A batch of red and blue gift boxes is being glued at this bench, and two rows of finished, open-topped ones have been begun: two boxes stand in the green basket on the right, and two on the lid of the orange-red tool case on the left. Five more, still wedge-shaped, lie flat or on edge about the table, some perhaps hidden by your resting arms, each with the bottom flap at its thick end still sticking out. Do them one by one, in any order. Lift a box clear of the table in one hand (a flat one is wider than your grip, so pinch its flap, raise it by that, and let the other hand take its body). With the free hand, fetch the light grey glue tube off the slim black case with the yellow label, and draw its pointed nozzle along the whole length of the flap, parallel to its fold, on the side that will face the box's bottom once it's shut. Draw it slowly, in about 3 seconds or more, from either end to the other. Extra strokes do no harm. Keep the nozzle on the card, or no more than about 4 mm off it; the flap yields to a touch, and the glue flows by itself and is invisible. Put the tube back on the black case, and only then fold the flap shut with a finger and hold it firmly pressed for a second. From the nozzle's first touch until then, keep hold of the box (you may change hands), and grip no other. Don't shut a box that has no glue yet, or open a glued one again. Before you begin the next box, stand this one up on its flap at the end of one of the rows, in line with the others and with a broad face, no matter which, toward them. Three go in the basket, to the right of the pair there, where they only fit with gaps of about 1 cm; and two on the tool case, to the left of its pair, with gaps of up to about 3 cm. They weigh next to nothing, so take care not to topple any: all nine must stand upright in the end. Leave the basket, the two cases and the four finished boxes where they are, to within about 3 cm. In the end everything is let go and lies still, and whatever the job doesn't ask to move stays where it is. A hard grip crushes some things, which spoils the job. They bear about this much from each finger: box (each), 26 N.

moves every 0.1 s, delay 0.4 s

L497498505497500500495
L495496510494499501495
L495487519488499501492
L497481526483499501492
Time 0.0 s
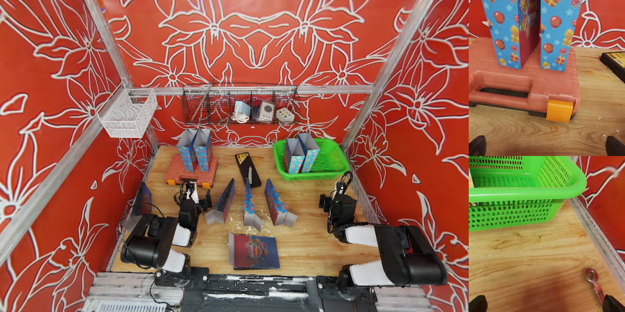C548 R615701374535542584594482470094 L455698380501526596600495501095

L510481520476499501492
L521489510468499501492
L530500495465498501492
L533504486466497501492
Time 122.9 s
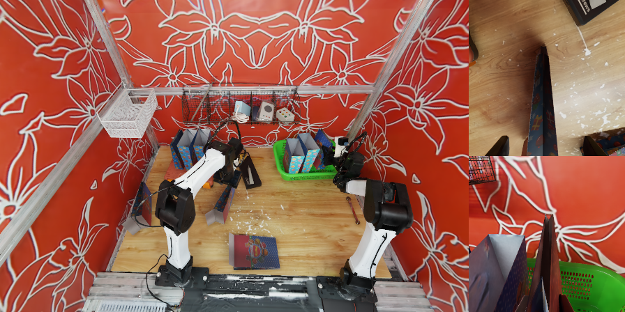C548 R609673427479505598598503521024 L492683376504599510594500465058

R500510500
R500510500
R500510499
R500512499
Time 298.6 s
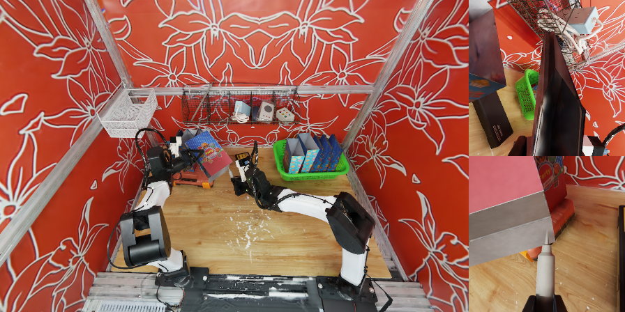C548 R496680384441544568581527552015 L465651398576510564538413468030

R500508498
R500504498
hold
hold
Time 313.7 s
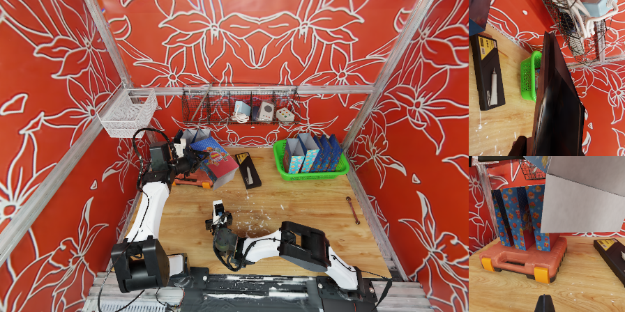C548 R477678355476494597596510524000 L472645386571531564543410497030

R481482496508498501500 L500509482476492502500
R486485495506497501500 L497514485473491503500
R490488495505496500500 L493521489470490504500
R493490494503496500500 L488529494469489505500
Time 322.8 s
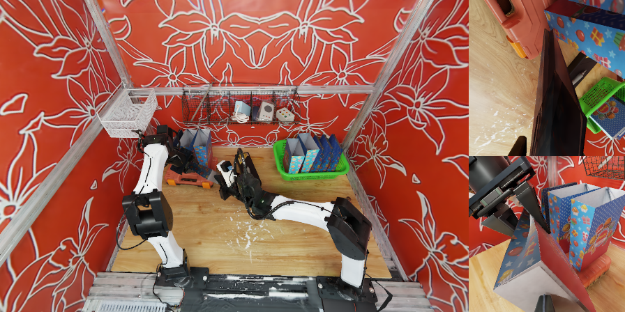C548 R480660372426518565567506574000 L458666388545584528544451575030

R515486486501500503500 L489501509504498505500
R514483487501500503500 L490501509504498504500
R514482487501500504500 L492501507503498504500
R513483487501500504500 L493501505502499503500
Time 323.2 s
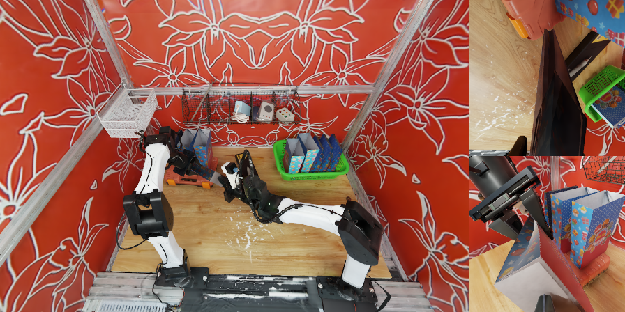C548 R483658369425517564565506575000 L461665385550583523543452577030

R511487489501500503500 L495501503
R510488490501500503500 L496501501
R510487490501500503500 L498500501
R509487491501500503500
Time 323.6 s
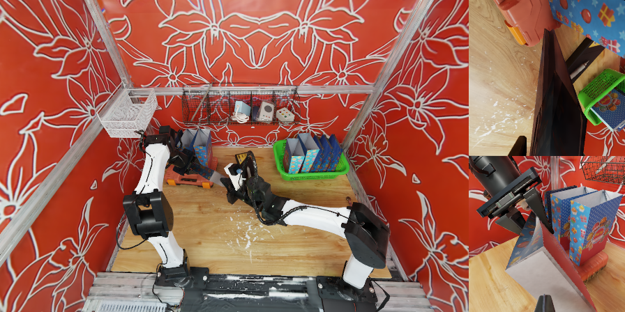C548 R486657367425517564565506576000 L460666387548584526544451575030

R508485491501500503500
R507486492501500503500
R507487492501500503500
R506488492501500503500
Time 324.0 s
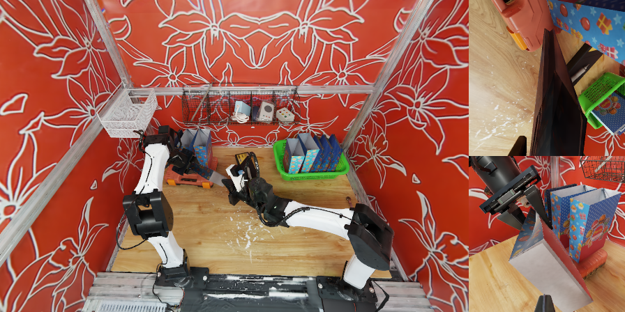C548 R487657366425517563565507576000 L459666388547584527544452576030

R506488493501500503500
R505488494501500503500
R503492497
R502498499
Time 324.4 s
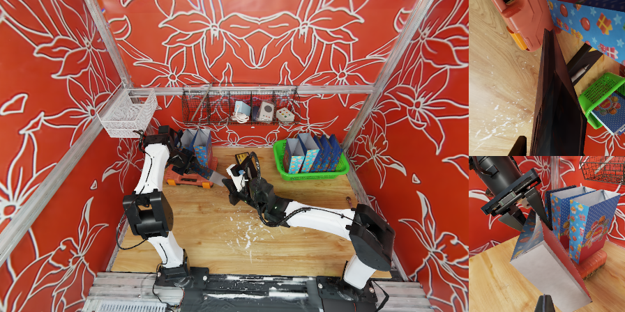C548 R487656365425517563565507576000 L459666388547584527544452576030

R500503500
R500503500
hold
hold
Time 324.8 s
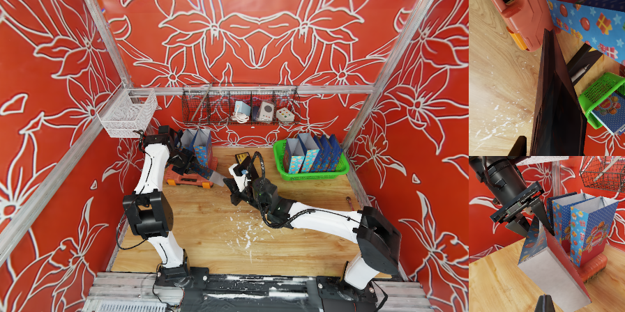C548 R489653364424514563564508576000 L459666388547584527544452575030

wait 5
R505501496500500500540 L497503494502500502500
R510500492500500500540 L494506489505500504500
R521496483500500500534 L487510477509501509500
R530488476501500501512 L480508469515502514500
R525485481501501501506 L482501478515501513500
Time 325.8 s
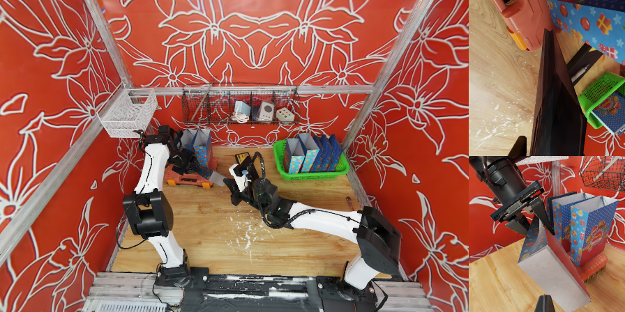C548 R489653363424514563564508576008 L459666388547584526544452575030

R520488486 L480498482518502515500
R515498491 L478500484519504518500
R512509495498501497500 L474503479520504520500
R508508498498501497500 L473496479522505522500
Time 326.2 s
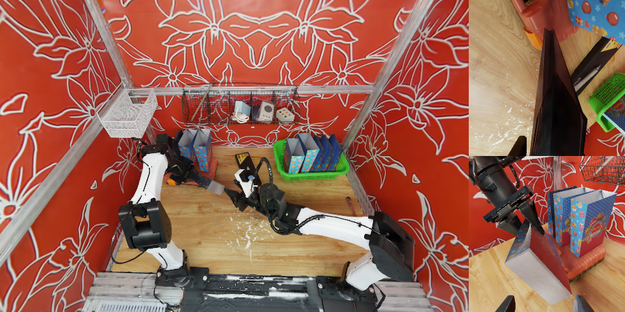C548 R495653357423514562564508577049 L456670379542586530548451573030

R504505501499501498500 L472491486524506522500
R503504501 L472490490524507523500
R503504502 L472490494523507522500
R503503502 L473489497523508522500
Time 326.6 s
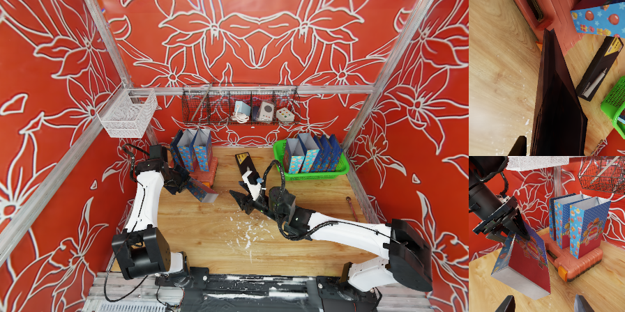C548 R499650354423512562563508577049 L450670370530584545559447561030

R503502502 L473488502523508522500
R502501501 L473488505524509522500
R502501501 L474488509524510522500
L474487511525511522500
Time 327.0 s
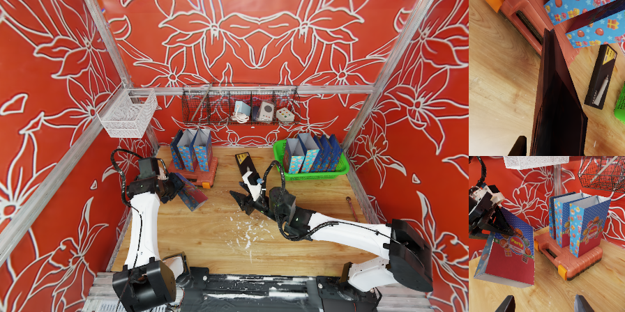C548 R499651354423513562563508577049 L442667365518578561572448546030

L475487516526512522500
L474487518527512522500
L474488522528513522500
L473487524528513522500
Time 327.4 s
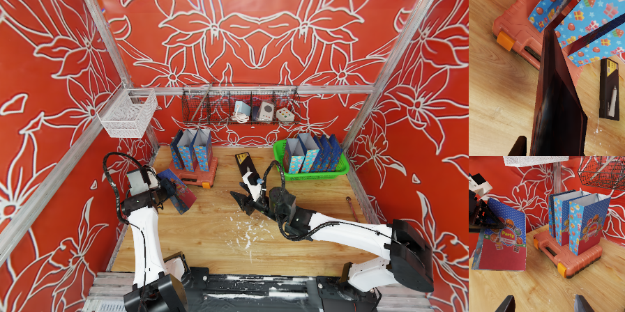C548 R500651354423514562564508577049 L434666364509569572581453535030

L472488527529513523500
L471490529530513523500
L470492531530513523500
L469491532531513524500
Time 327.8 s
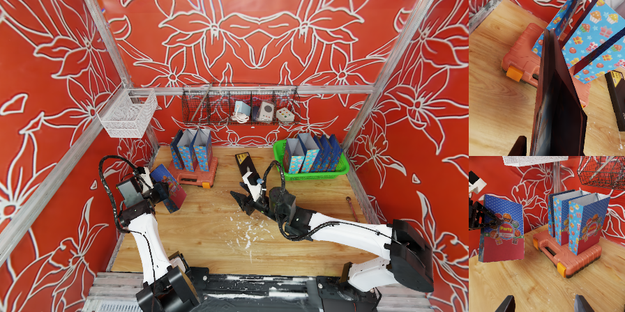C548 R500651354423514563564508577049 L425667367505555583590461520030

L479484524526510521500
L483482523525509521500
L486480522524508520500
L485487521521507518500
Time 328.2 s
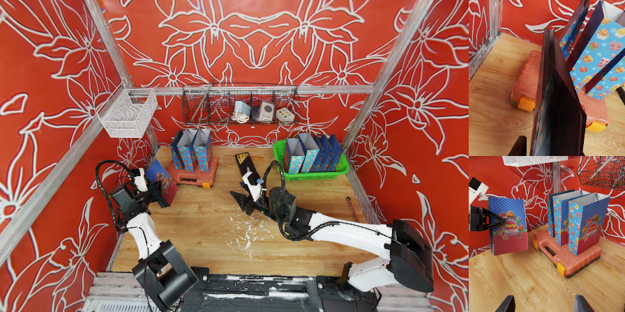C548 R500651354423514563564508576049 L415672375507538592595471505030

L490491519516505514500
L496486516514504512500
L500484515512503510500
L500484514510502508500
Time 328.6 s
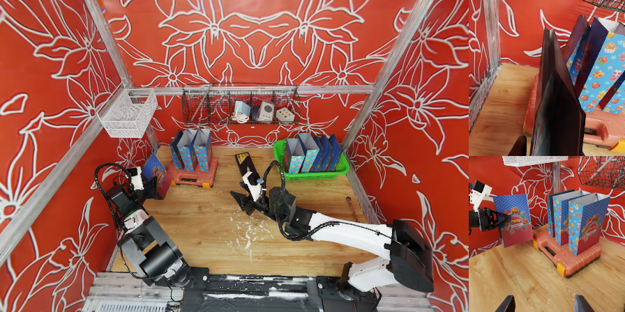C548 R500651354423514563564508576049 L407674383511523597598483493030

L502484513509502507500
L502484513507501506500
L503486512506500505500
L503487512505500504500
